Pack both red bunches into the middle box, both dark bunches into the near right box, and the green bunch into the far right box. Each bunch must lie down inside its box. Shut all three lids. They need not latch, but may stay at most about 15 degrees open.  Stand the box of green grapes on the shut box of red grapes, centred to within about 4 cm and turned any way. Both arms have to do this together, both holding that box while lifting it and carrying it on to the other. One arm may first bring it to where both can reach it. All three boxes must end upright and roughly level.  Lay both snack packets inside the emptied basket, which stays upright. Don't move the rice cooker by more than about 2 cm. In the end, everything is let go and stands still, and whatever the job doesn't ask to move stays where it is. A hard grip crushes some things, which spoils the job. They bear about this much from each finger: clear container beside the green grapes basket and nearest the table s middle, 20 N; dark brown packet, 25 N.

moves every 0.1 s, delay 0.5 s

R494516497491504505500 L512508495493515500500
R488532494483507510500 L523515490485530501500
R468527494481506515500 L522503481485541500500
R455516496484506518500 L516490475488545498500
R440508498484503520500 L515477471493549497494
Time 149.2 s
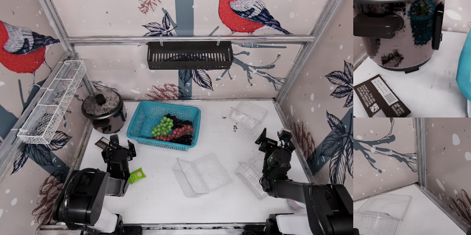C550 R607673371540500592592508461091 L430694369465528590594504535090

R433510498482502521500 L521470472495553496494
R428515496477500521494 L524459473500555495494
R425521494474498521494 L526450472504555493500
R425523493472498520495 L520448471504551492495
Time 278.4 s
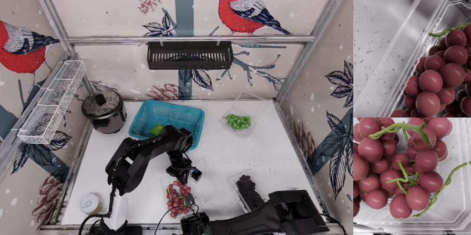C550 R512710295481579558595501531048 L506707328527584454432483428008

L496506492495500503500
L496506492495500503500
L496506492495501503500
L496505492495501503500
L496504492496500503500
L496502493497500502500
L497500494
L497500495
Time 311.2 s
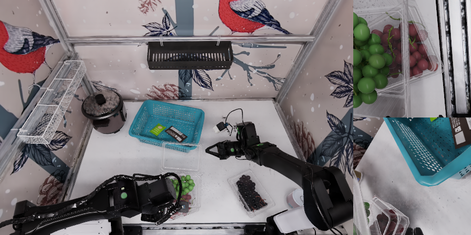C550 R531684354414547519549565558000 L487680296530593519491523403034

hold
hold
hold
L510504505501498497500
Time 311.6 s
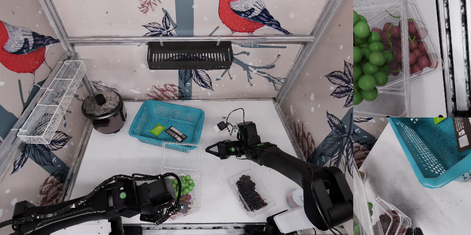C550 R531683354413545519547566559000 L486680296529593520490524403034

L520507510502496493500
L525516511502496494500
L524527511501497496500
L517531510500498499500
L512531509
R499497501502499501500 L507526509500499499500
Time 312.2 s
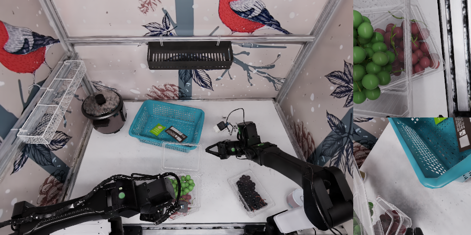C550 R531683354413545518546566559000 L487679297531593521491525404034

R498494502505498502500 L504525507499499501500
R491497506506494505500 L500519504498499502495
R485502510507491507500 L496515501498498503495
R474505510505485513500 L496511500498499502490
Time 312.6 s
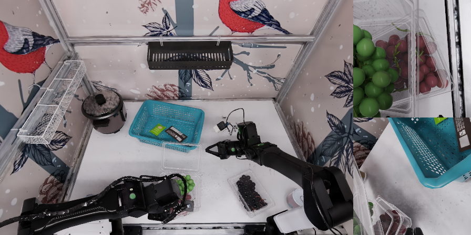C550 R531683354413545518546566559000 L492686299532592523493526404034

R465505508503480519500 L497510500498499502490
R461502505501479520500 L497510500498499502490
R460499500499479520500 L497510500498499502490
R471490496495486512500 L497510500498499502491
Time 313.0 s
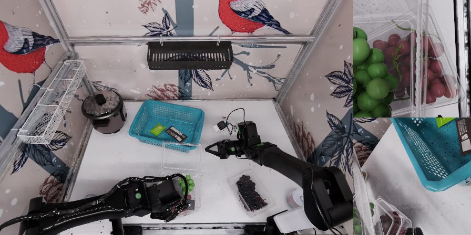C550 R530682355411543518544564563000 L492691301531592523494526404031

R482484494492492505500 L497510500498499502492
R493476488493498498500 L498508499499499502494
R498474482493501493500 L500504499499500500495
R501472473493503484500 L500503499499500500495
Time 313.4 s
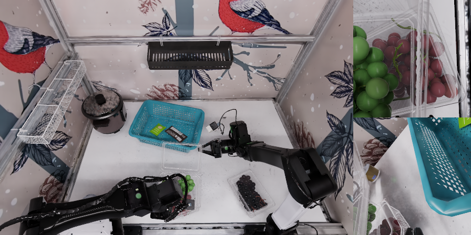C550 R522687357405530503524570568000 L492691301531592523494526404017

R502475472494505476500 L500503499499500500495
R504483467489508465500 L500503499499500500495
R508491460483511456500 L499503499499500501505
R508499455479515452500 L499503499
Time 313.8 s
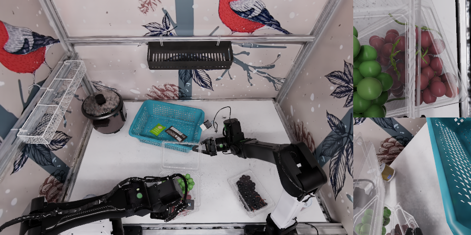C550 R517683356403525494515574566000 L492693301529593523494526403006

R508503453478518450500 L499503498
R505508455480521453500 L499503498
R502508459483523457500 L498503498
R499515468487520465500 L499502498499500501529
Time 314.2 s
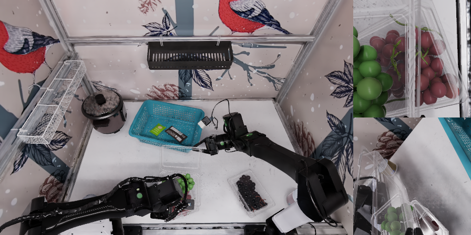C550 R515669347409542497530570564000 L492693301530593523495526404006

R497519475490517472500 L499502498499500501529
R499519484493513481500 L495501498499499502518
R497514490496510488500 L493497499500498502500
R498512494498508492500 L487488497500496503500
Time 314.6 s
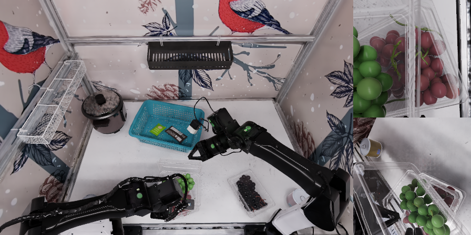C550 R510661332431572497560560553000 L492693301530593523495526404006

R497511496499507493500 L483478494500495504500
R495511497500506494500 L477469488501493504500
R494511498500506495500 L473462484503492502500
R492516496500506497500 L466461473504494501500
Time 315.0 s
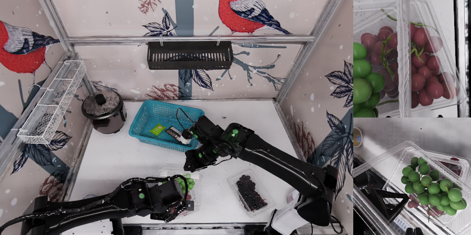C550 R507662323448585496576549542000 L491695301527594521494524403034

R491521494501506498500 L460463466503495501500
R491529490501505498500 L466466469498501498500
R492529487502505500500 L473470477494505496500
R494528487502504502500 L484471507490499490500
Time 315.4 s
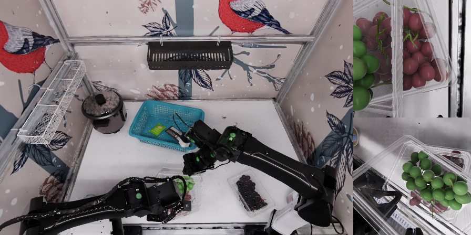C550 R505663320450587497579547539000 L487691298523595520497521402034

R495527487502503502500 L494471527488494484500
R495525492502502502500 L493471548489483483500
R495524495503502501500 L493472551490483483500
R497521498502502500500 L492477544494484488500
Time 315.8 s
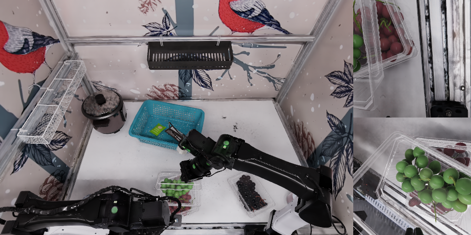C550 R504670316453588496581545537000 L479682286526595518494521402034

R501521499502502498500 L491483536496485493500
R504519499500502496500 L497487516500495496500
R506515499500502495500 L500487506502499497500
R507511499500502494500 L502487501503502497500
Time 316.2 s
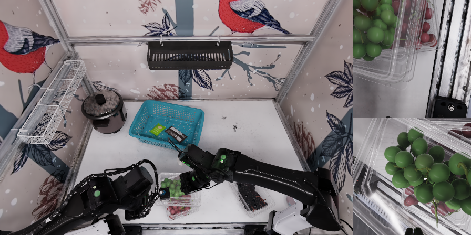C550 R503680310452588495580546538000 L473675299534593515522508403034

R510513497499502492500 L502487500504502497500
R514504496499501491500 L502488500504502498500
R517494494499500489500 L501488500503502498500
R521480497501497489500 L501490500503502498500
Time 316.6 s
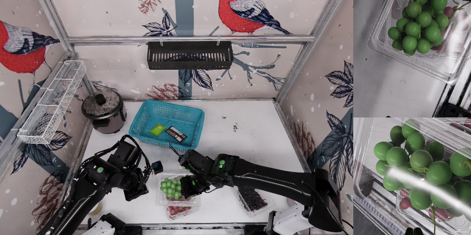C550 R504684309452588495580546538000 L470674310535593514541499409034

R521468502504494491500 L500494499
R534470513508490492500 L499498498
R548476522511488491500
R563482530513487490500
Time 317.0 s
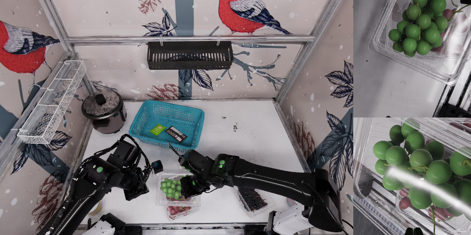C550 R505684308453588494581545538000 L471672310536592515540499409034

R567482532514486490500
R562483531514487491500
R556484530513488492500
R540487525510494494500
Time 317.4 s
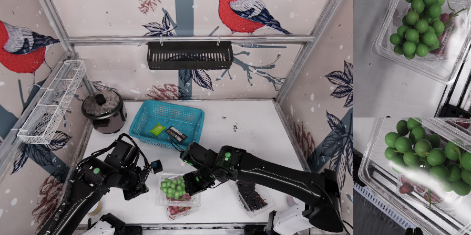C550 R510674310457590494580541545000 L471670310538591516539501408034

R527489522507499496500
R515493513504500497500
R508496506503500497500
R505499502501500497500
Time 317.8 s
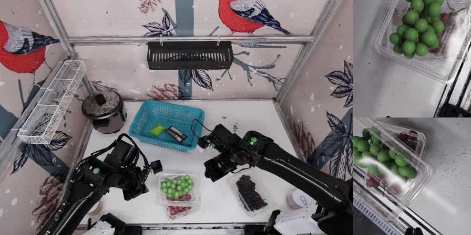C550 R528668321461592502577531555000 L471670310537591516539500408034

R505500501
R505499502
R504499502
R503499502
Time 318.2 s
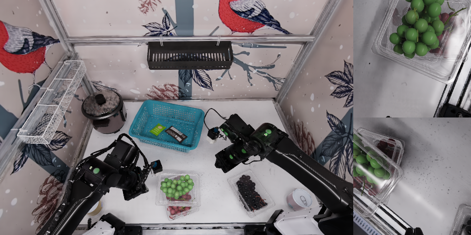C550 R536664327462592508577526558000 L471670310537591516539500408034

R502501502
R502502501
R501502501
hold
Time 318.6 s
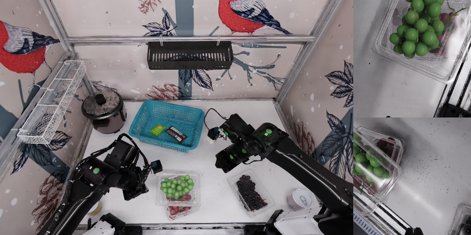C550 R536664327463593508577525559000 L471670310537591516539500408034

hold
R499502501
hold
hold
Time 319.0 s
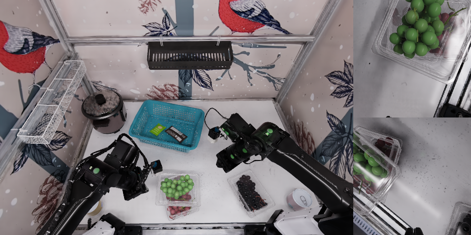C550 R537664328464593509577524559000 L471670310537591516539500408034

hold
hold
hold
hold
hold
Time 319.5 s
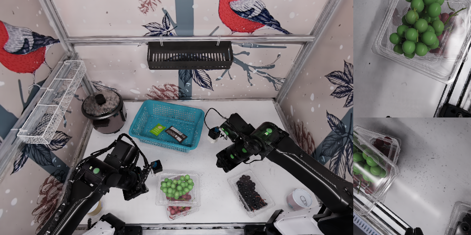C550 R537664328465593509578524558000 L471670310537591516539500408034

hold
hold
hold
hold
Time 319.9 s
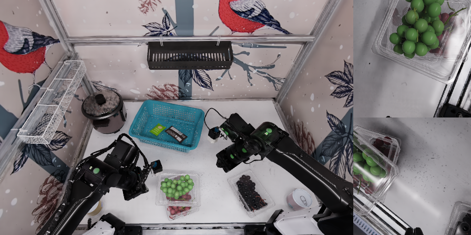C550 R537664328465593509578524558000 L471670310537591516539500408034

hold
hold
hold
hold
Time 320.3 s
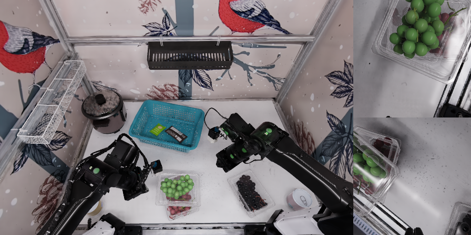C550 R537664328465593509578524558000 L471670310537591516539500408034

done
